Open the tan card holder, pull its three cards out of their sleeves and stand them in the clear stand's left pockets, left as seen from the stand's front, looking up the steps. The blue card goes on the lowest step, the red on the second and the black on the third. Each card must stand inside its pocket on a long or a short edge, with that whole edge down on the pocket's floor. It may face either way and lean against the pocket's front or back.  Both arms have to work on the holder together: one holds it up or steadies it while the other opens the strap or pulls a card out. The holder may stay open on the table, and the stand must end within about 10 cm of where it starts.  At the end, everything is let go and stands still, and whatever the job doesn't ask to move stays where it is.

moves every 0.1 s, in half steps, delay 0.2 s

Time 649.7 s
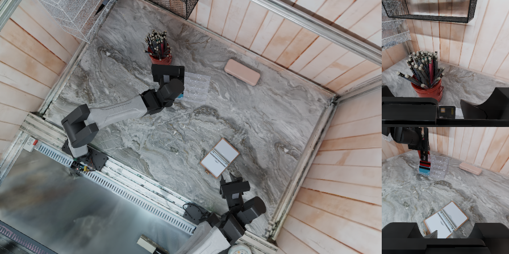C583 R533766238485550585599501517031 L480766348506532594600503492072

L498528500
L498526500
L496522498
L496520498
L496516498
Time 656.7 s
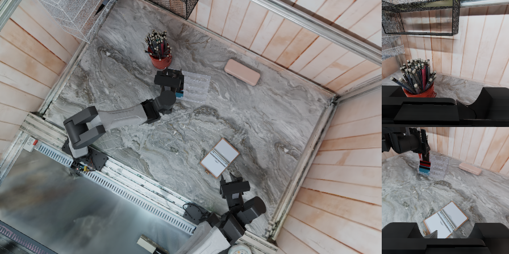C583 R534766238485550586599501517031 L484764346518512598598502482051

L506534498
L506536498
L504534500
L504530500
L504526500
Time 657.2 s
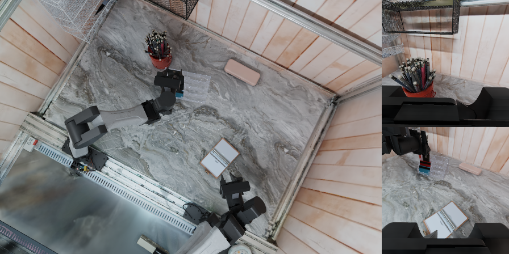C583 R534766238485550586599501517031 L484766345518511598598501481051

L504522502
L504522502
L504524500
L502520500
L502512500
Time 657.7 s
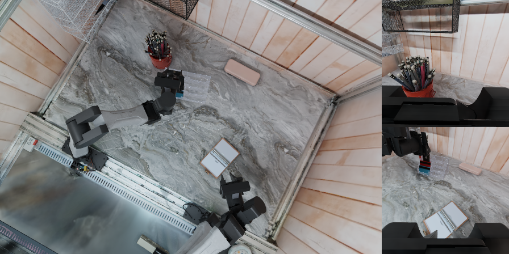C583 R534766238485550586599501517031 L484768345518512598598502481051

hold
hold
hold
hold
L498500500500498500516
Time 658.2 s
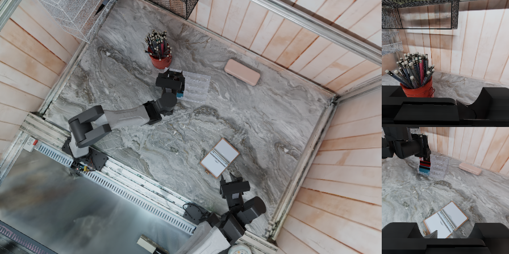C583 R534766238485550586599501517031 L485769345518512598598502481051

L498500500500498500516
L498500502500498500511
hold
hold
hold
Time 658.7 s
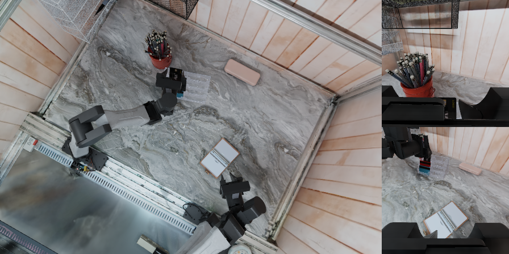C583 R534766238485550586599501517031 L485769345518512598598503482065

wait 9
L498496492
L495494484
L491496476498498504505
L489500468496500504505
L478490447484500509500
L465478429472498511500
L461470432470498509500
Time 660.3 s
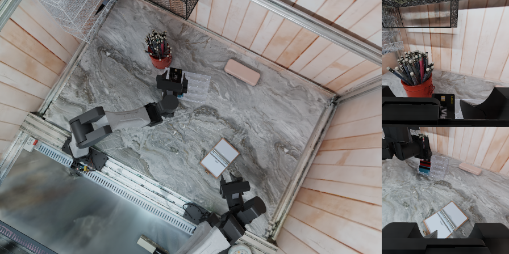C583 R534766238485550586599501517031 L485771342517515597598504482070

L451474428462496510500
L447488430458496512500
L449504440463496514500
L455500436462500510500
L461490432462502506500
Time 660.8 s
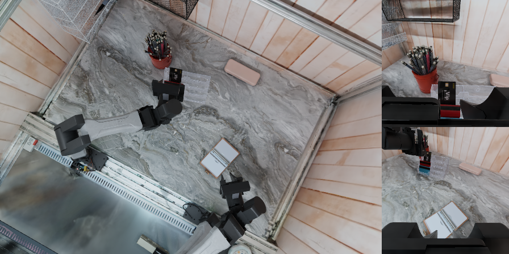C583 R534766238485550586599501517031 L479765330514534593599505484070

L469480437466504501500
L478474449474504497500
L480478459478502497500
L484486465482502499500
L487488469484504499500
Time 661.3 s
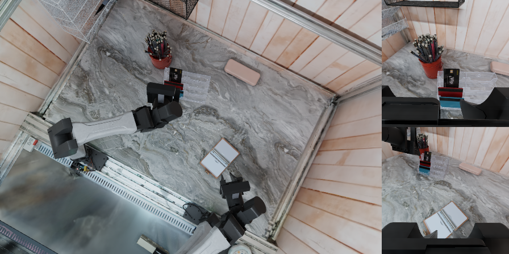C583 R534766238485550586599501517031 L475763322512549586599505484070

L489484468484504497500
L491482472486504495500
L495476478490504494500
L499476482494504492500
L501478486496504492500
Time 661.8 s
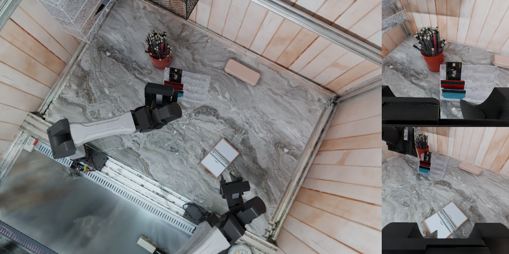C583 R534766238485550586599501517031 L473764319510556582598506484070

L501480488496504492500
L502478490496504492500
L502478490498504492500
L502480492498504492500
L502486494
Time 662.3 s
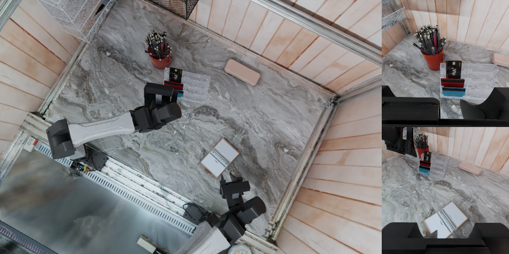C583 R534766238485550586599501517031 L473763318511557582598505483070

L502498496
L502506498
L500508500
L500506500
L500506502
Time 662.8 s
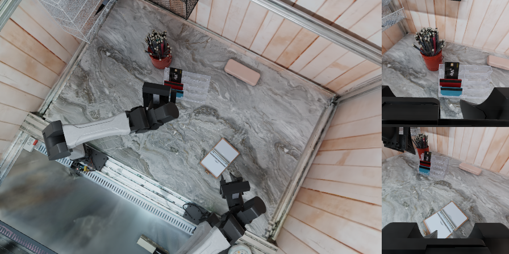C583 R534766238485550586599501517031 L473760317514557581598501482070

L500506502
L500506502
L500506502
L500506502
L500506502
L500506502
L500506502
L500506500
L500506500
L500506500
L498504500
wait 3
L513498527512500497500
L528496553524502493500
L535494569530502493500
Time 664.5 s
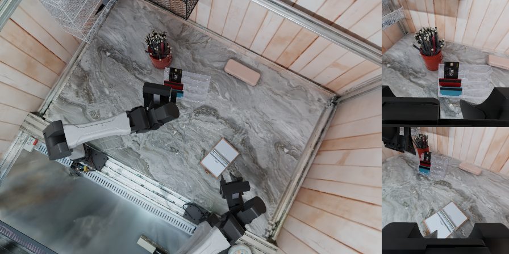C583 R534766238485550586599501517031 L474761317515557581598501481070

L540486582538502488500
L544474592541500486500
L542468584541500484500
L540476586539500486500
L532484583536500490500
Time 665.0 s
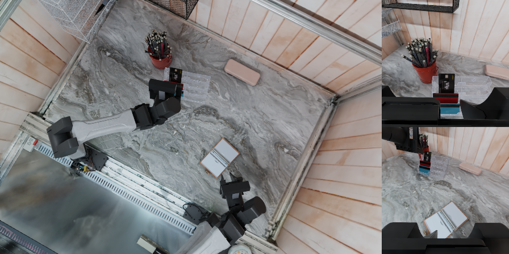C583 R534766238485550586599501517031 L480763328519543588598501478070

L521488569530498493500
L513498558520498497500
L506500544514498497500
L504504538508498500500
L501508532
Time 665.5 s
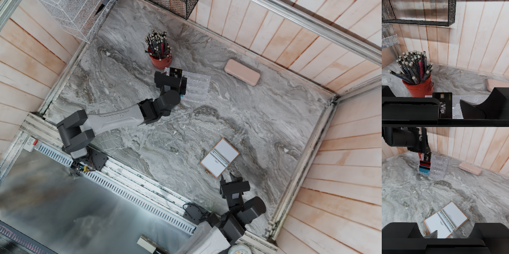C583 R534766238485550586599501517031 L485764341521527594597501478070

L503508528
L505506524
L507502524
L509498524502500498500
L509496524
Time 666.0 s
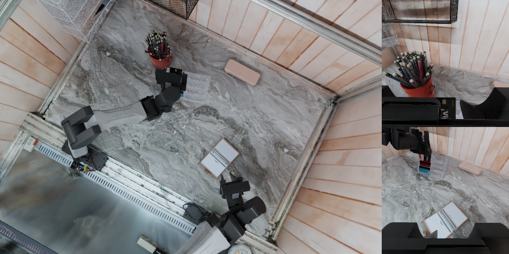C583 R534766238485550586599501517031 L484768345520526595598503479070

L509494524
L511488518
L511482516
L511480512
L513480511
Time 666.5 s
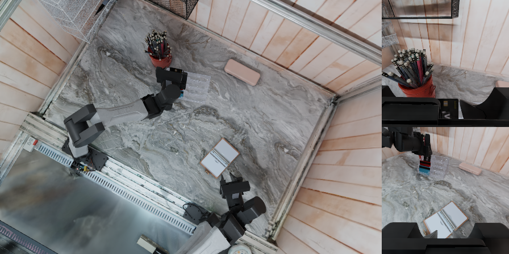C583 R534766238485550586599501517031 L484770347519526595598504479070

L511482512
L511482512
L506486510
L502494506
hold
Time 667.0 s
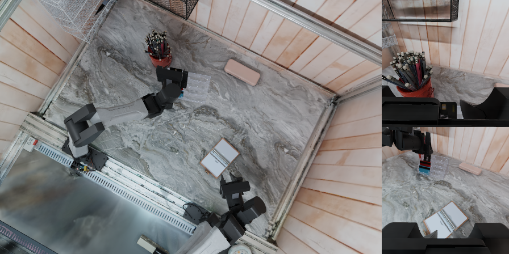C583 R534766238485550586599501517031 L485768348520525595598502479070

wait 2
L500506500
L500512502
L500518502
L500514502
L498514500
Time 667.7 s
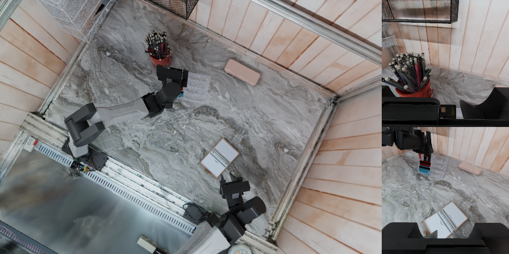C583 R534766238485550586599501517031 L486769349520525595598502479070

L498514500
L496512500
L496512498
L494512498
L494510498
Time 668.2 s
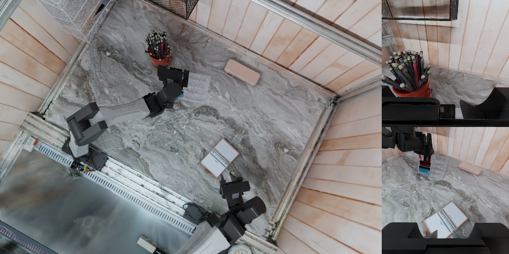C583 R534766238485550586599501517031 L487770349520524595598501479070

L494510496
L492512496
L492512496
L492512496
L494508498
L498504498
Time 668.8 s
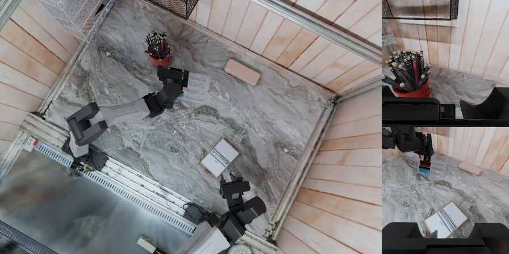C583 R534766238485550586599501517031 L486771349520524595598501479070

L498500500
hold
L498500500500500500489
L500500500500500500488
hold
hold
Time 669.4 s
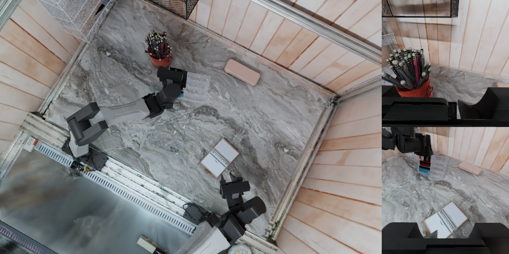C583 R534766238485550586599501517031 L486772349520525595598502479059

hold
hold
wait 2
L500498500500500500487
L500498500500500500487
L500498500500500500494
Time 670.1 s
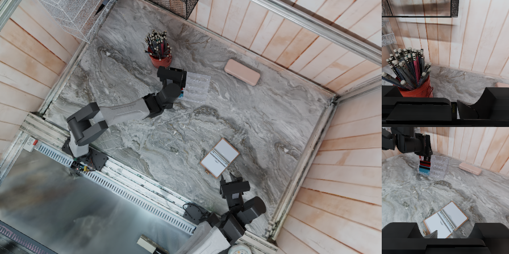C583 R534766238485550586599501517031 L486772349520525595598502479052

L500498500500500500495
L500500500500500500495
L500500500500500500505
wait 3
L502478502512500495500
L504456504524498491500
L504446500534498489500
L502442494537496486500
L505456488534496489500
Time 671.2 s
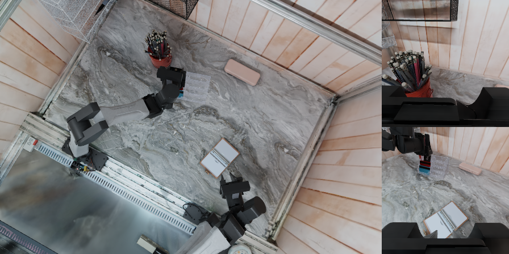C583 R534766238485550586599501517031 L485769350521518596598502479051

L509474482528498493500
L507488484518498495500
L505498488510498498500
L506500492506496498500
L510504490
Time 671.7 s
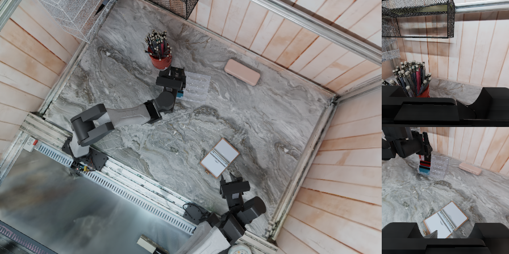C583 R534766238485550586599501517031 L487765348522503598598502478051

L512506489502498500500
L516504489
L518498491
L516494495
L514490495
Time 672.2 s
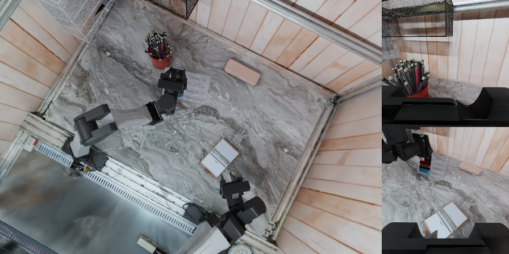C583 R534766238485550586599501517031 L488767347521503598598504478051

L510490498
L508488498
L510490498
L510488498
L508490498
L504494498
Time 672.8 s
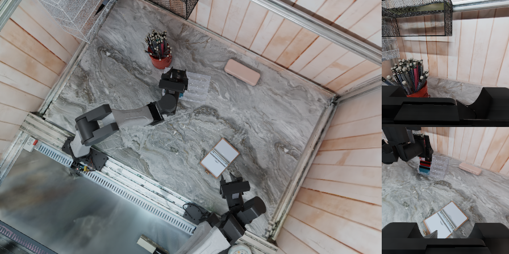C583 R534766238485550586599501517031 L489767347521502598598503479051

hold
hold
hold
L502506498
L504510496
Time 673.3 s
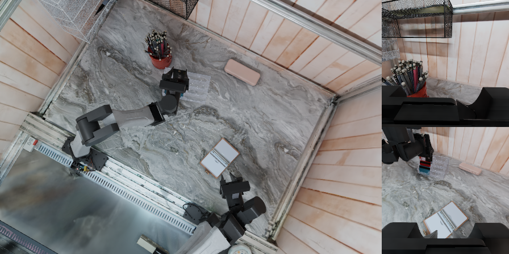C583 R534766238485550586599501517031 L489766346521501598598502479051

L502512496
L502512496
L502512496
L500510498
L500508496
L498506498
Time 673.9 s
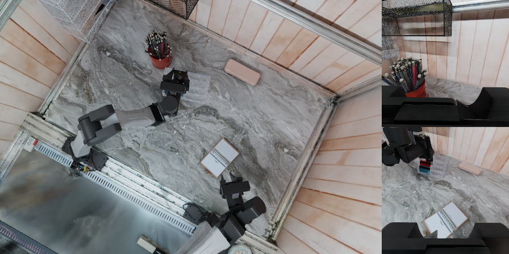C583 R534766238485550586599501517031 L490768346520501598598502480051

L498502498
L498504498
L498504498
L498504498
L498504498
L498504498
L498504498
L498504498
L498504498
L498504498
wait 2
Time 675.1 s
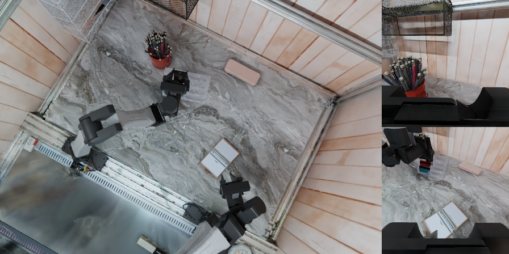C583 R534766238485550586599501517031 L490769346521501598598502479051

hold
L500502500500500502518
L500502500500500502518
L500502500500500502512
hold
hold
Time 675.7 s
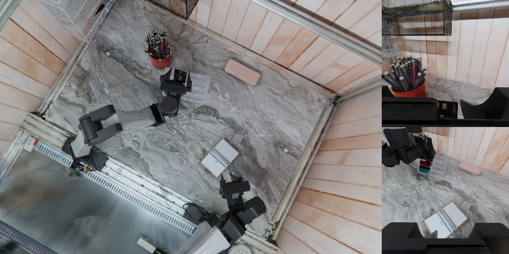C583 R534766238485550585599501517031 L490769345521501598598502479069

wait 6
L498498492
L495496484
L495496476498500500507
L497490474498500500507
L488474456484498501500
L475458439470496503500
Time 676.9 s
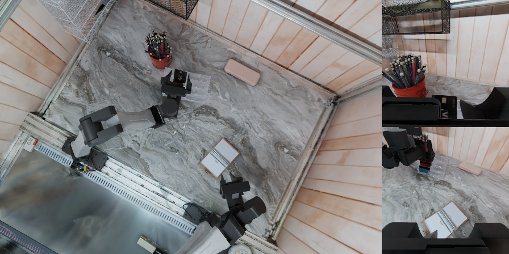C583 R534766238485550585599501517031 L490771343521502598598504478073

L474452445472496501500
L463458440464496504500
L453480442456494508500
L458494454462494510500
L458490456464496506500
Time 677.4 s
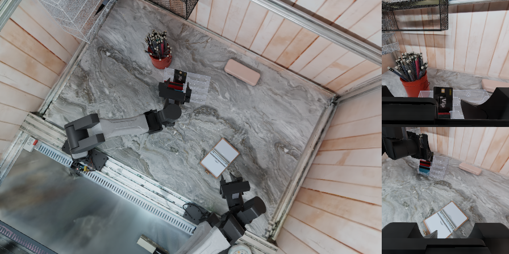C583 R534766238485550585599501517031 L487766331521521596597505477073

L464488452464498504500
L468482449464500502500
L478472459472500497500
L482466465476498495500
L487466469480498493500
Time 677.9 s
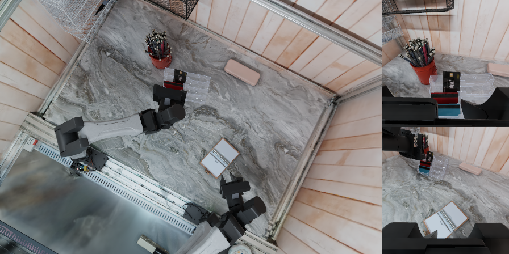C583 R534766238485550585599501517031 L480767324516540590597509479073

L491466472482500491500
L491464474484500491500
L493458476485500489500
L497454478485500487500
L499452478485500487500
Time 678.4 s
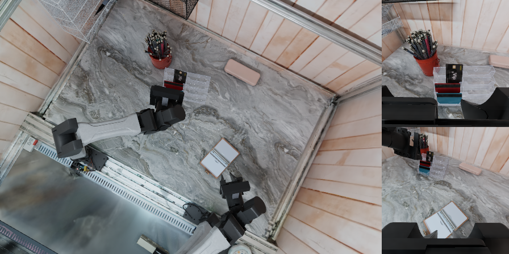C583 R534766238485550585599501517031 L478767320513549586597510479073

L501454482489500486500
L503458486493500486500
L504462490495500486500
L506462494497500486500
L506462496497500486500
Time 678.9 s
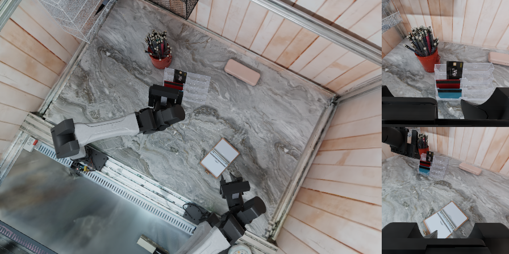C583 R534766238485550585599501517031 L477766318513554583597509479073

L508460496499500484500
L508464498499500486500
L506474500500500490500
L504490500
L500504500
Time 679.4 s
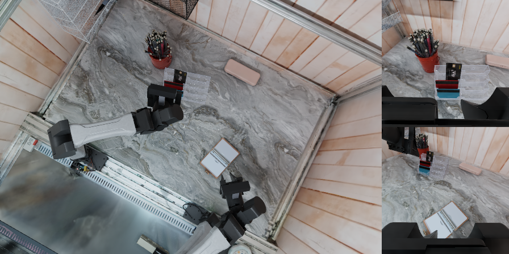C583 R534766238485550585599501517031 L477761317516554583598504479073

L498510500
L498508500
L498508500
L498508500
L498508502
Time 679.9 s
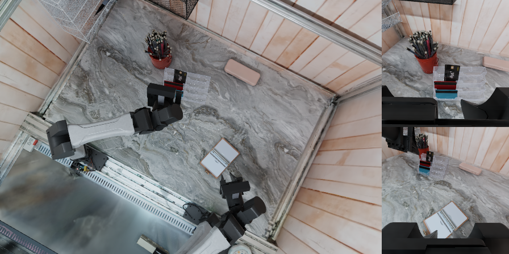C583 R534766238485550585599501517031 L478760317517554582598502479073

L498506500
L500506500
L500506500
L498506502
L498506500
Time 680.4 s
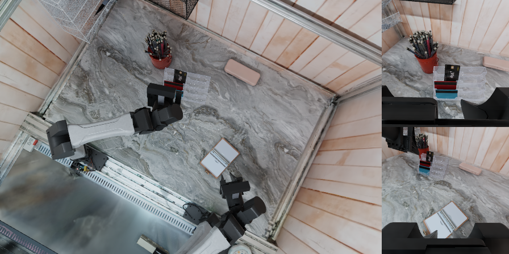C583 R534766238485550585599501517031 L477760317517554582598502479073

L500506500
L500506500
L498506500
L498506500
L498504500
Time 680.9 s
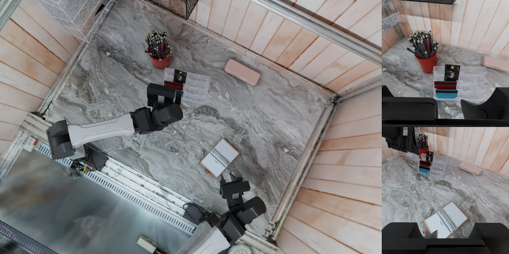C583 R534766238485550585599501517031 L478760317517554582598502479073

L498504500
done
